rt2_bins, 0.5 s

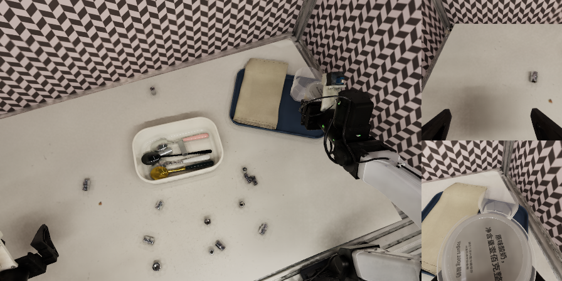R 405 -408 132, 80 -24 -54, -28 -96 0, 55. L 327 381 113, 88 -1 -48, 0 -100 0, 89. Camera 142 1 766, 37 -15 -92, -35 -94 1

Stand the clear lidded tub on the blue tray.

0 127 127 78 129 129 129 215 128 128 128 128 128 128 1
